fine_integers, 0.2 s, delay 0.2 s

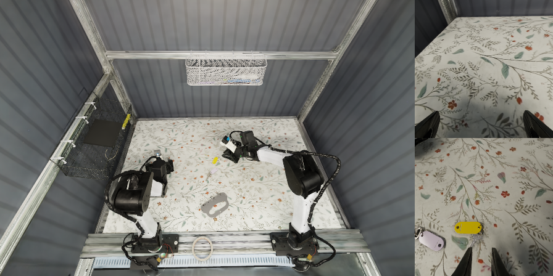R 425 -27 58, 30 70 -64, 89 -44 -7, 22. L 393 340 41, 86 27 -44, 25 -96 -12, 95. Camera -104 78 900, 61 -1 -79, -2 -100 0
42451,-2703,5841,-21219,-12703,-9316,2157,39266,34029,4079,-24711,-2182,-15178,9480

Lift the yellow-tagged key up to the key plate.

42647,-1958,4498,-21223,-12707,-9303,2121,39266,34030,4079,-24711,-2182,-15178,9480
